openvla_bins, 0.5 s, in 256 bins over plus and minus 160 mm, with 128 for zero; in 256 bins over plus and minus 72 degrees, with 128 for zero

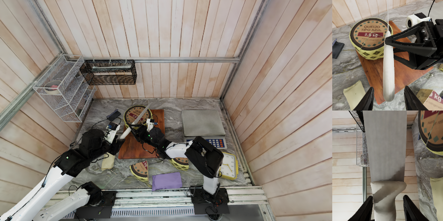R -195 104 792, -86 -39 33, -1 67 75, 42. L -243 148 724, 36 -16 92, 89 35 -29, 47. Camera 890, 0 -63 -77

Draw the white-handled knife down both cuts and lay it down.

128 129 129 128 128 127 51 135 126 145 127 128 128 115
